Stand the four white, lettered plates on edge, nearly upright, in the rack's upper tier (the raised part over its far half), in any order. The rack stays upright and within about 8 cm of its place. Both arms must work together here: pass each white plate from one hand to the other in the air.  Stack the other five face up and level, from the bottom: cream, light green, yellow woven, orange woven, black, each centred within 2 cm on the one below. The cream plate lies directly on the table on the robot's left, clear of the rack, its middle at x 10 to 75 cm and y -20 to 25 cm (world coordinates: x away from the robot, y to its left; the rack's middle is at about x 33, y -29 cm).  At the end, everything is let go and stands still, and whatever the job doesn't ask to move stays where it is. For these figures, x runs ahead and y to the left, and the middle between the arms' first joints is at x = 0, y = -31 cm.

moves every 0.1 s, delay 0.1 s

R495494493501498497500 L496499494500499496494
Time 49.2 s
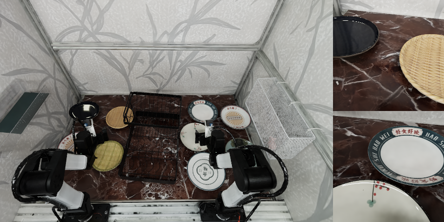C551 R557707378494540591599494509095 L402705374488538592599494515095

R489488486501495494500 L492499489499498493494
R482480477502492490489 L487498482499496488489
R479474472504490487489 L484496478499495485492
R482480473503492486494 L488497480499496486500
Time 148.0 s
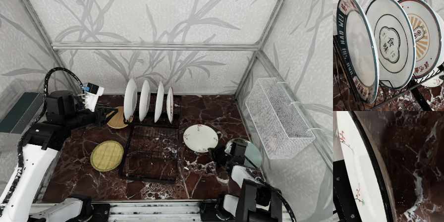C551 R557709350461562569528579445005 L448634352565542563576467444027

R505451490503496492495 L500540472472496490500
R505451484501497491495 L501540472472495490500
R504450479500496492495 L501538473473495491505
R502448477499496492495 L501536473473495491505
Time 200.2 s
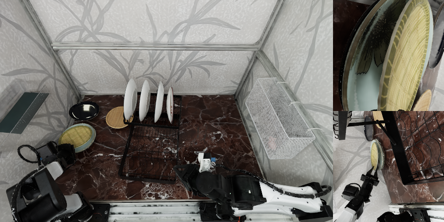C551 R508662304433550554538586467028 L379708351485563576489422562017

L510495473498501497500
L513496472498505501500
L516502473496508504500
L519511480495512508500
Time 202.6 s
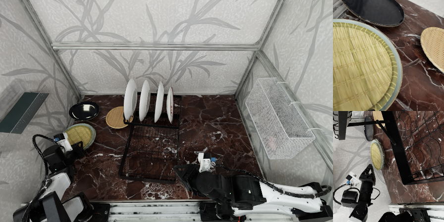C551 R508662304433550554538586467028 L389701351494546588591466523021

L505507500500505506500
L503507498500502503500
L503508498
L503509497
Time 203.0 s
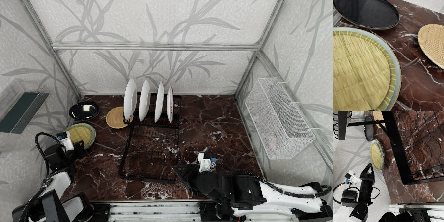C551 R508662304433550554538586467028 L389701352495545589595473518021

L502509497
L501508497
L500504499
hold
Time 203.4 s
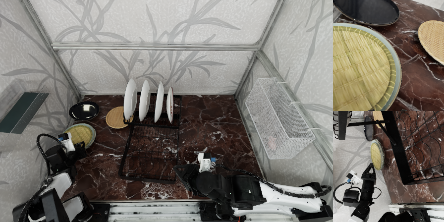C551 R508662304433550554538586467028 L390703351496546589595473518021

hold
L504500503500505506500
L507500506501510512500
L510499509501513518500
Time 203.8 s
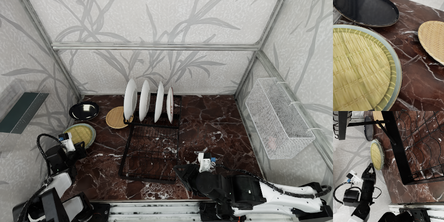C551 R508662304433550554538586467028 L390703351496545589596476517021

L511497511502516521500
L512495511503517523505
L511495512503517523505
L513493513504517524500
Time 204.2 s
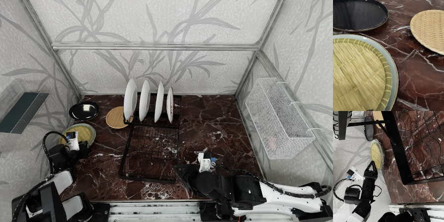C551 R508662304433550554538586467028 L392704354500545589600494503025

L513493514504518524500
L512491515505518524500
L511490516505518524500
L512488517506518525500
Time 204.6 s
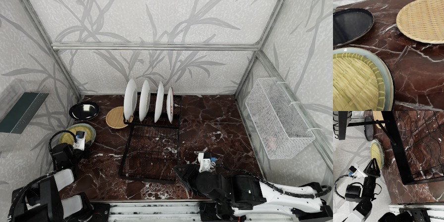C551 R508662304433550554538586467028 L394705356505545589598516487026

L512487518507518525500
L512489517507518524500
L512490517506518524500
L513490517507518524500
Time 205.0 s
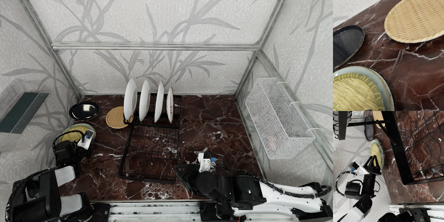C551 R508662304433550554538586467028 L397704360509544589588538472026

L513490518507518524500
L513492517506518524500
L513493517506518524500
L514493517506518524500
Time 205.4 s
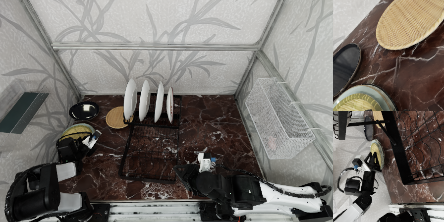C551 R508662304433550554538586467028 L399703365514544589571559460026

L514496516506518523500
L514497516506518523500
L514497516506518523500
L515497516506518523500
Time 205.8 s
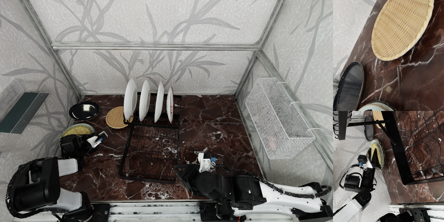C551 R508662304433550554538586467028 L402703369518544588548574453026

L515498516506518523500
L514500516506518523500
L514502516505518522500
L514503516505518522500
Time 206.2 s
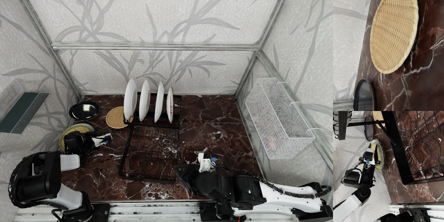C551 R508662304433550554538586467028 L406703374522545586521584451026

L515504517505518522500
L514506517504515517500
L512507516503511512500
L509505514502507508500
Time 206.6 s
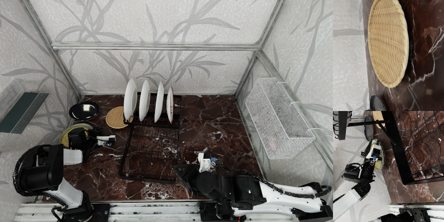C551 R508662304433550554538586467028 L409705379526547585496588453026

L507502513502505505500
L505500513502504504500
L504501513501503503500
L504502513501502502500
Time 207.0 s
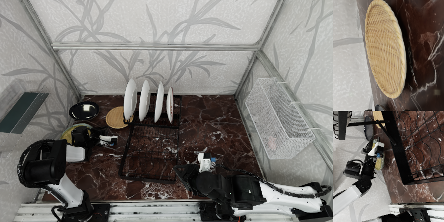C551 R508662304433550554538586467028 L412707382528547584488588455026

L504503512500502502500
L503502510
L501500507
L501499505
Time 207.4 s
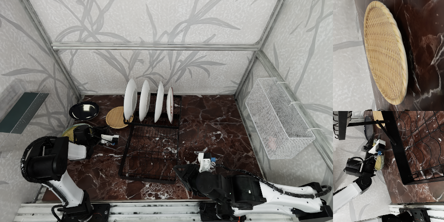C551 R508662304433550554538586467028 L413707385529547584485588456026

L501500504
L501500504
L501500504
L500500503
L500502501
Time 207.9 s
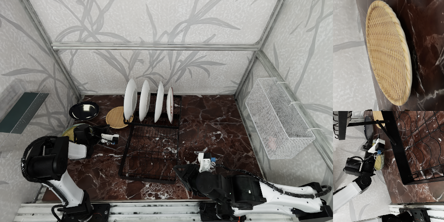C551 R508662304433550554538586467028 L413707386529546584484589457026

L500503500
L500504499
L500503499
hold
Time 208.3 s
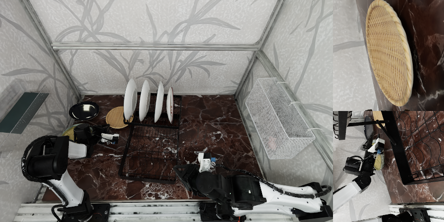C551 R508662304433550554538586467028 L413707386529547584484588456026

hold
hold
hold
hold
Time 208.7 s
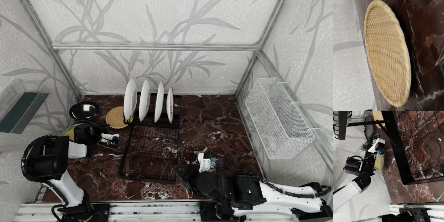C551 R508662304433550554538586467028 L413707386529547583485588455026

L501511504
L502521508
L503529511
L503527514503500501500
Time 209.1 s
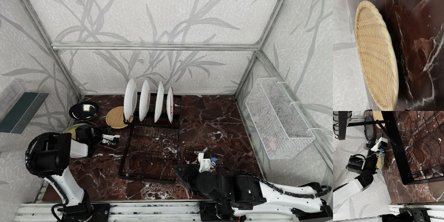C551 R508662304433550554538586467028 L413714386529550581485586452026

L503509516506500501500
L502496517507499501500
L504497513504499501500
L504498515
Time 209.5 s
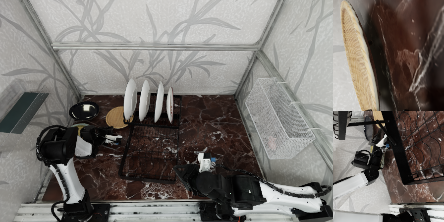C551 R508662304433550554538586467028 L415719390529549582485587454026

L504498517
L504498517
L502500510
L501502503
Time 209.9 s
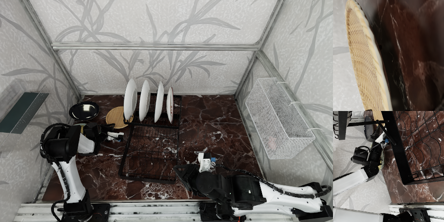C551 R508662304433550554538586467028 L416718396529546584485589456026

L499506498499500500481
L499508497499500500481
L499507497499500500483
L500503498500500500494
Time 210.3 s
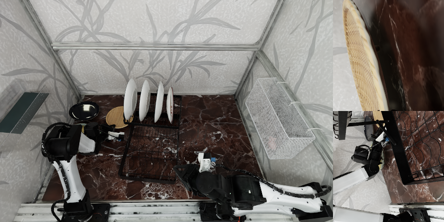C551 R508662304433550554538586467028 L416719396529547584485588456005

L499504497
L499505497
L499505497
L499493496500500500496
L499481496
L500463495502500499496
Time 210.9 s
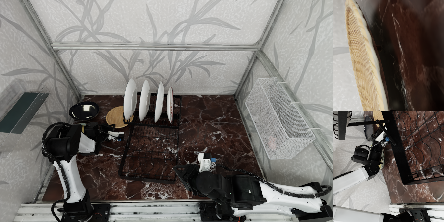C551 R508662304433550554538586467028 L416719397529546584485589456005

L500446494503500499496
L495432492506498499496
L489424492508496499496
L478436485507492499496
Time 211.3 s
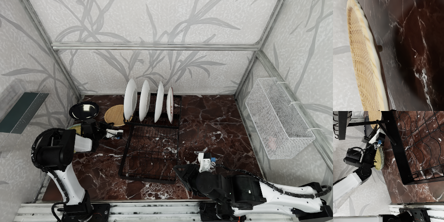C551 R508662304433550554538586467028 L416708394529548583486588454004

L469454478505489499496
L463470473502487499496
L473480480501491500496
L474478482503491500496
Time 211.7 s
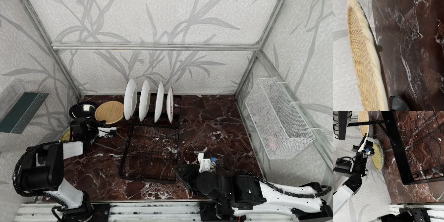C551 R508662304433550554538586467028 L408697387521547586491588454004

L472475480506491501496
L465473474506489501496
L472473482507492502496
L473473483507492502496
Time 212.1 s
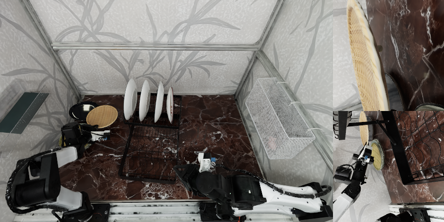C551 R508662304433550554538586467028 L399696379512550586497587450004

L473476481507492502496
L467478473506490502496
L475478480507493503496
L477478481507494503496
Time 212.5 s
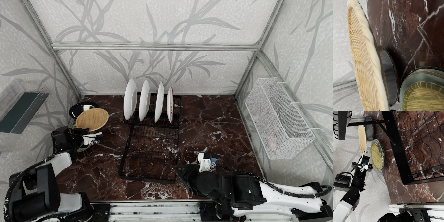C551 R508662304433550554538586467028 L389694371502550586503586449004

L477480479506495504496
L473481475506493504496
L478481480506495504496
L485482485506498504496
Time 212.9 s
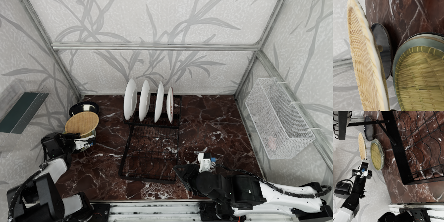C551 R508662304433550554538586467028 L380693363492551586509586450004

L489485488506500504496
L490485488506500504496
L491485490506500505496
L494483493506501505496
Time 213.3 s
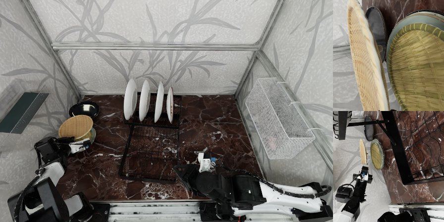C551 R508662304433550554538586467028 L375694357487552584512585449004

L495482495507501505496
L495483496507501505496
L495483496507501505496
L495483497506502506496
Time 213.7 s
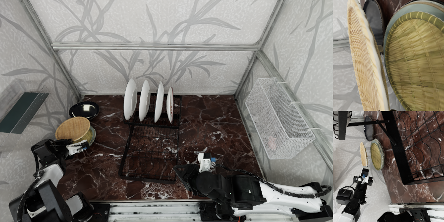C551 R508662304433550554538586467028 L373694354485553583514585449004

L496482498507502506496
L498481500507503506496
L500481502507503506496
L501481503507504505496
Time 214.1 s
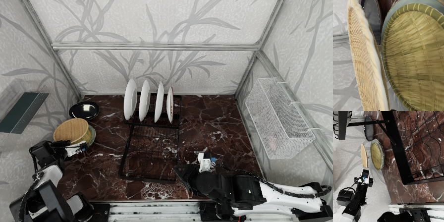C551 R508662304433550554538586467028 L372694353483553583515584449004

L501481503507504505496
L501481503507503505496
L500483503507503505496
L500488503505502504496
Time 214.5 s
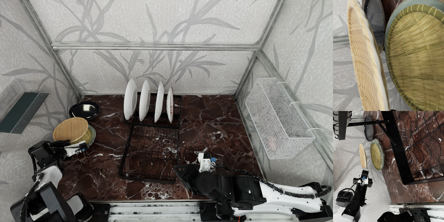C551 R508662304433550554538586467028 L372692353484551584512586451004

L499493503503501503496
L499496502
L499497501
hold
